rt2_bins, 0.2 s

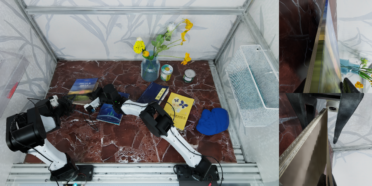R 404 275 87, 30 93 -21, 29 12 95, 2. L 385 355 73, 84 -42 -35, 32 -14 94, 49. Camera -92 -20 921, 52 0 -85, 0 -100 0

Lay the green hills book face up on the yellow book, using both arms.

0 128 128 130 129 129 128 209 127 129 132 123 123 130 165
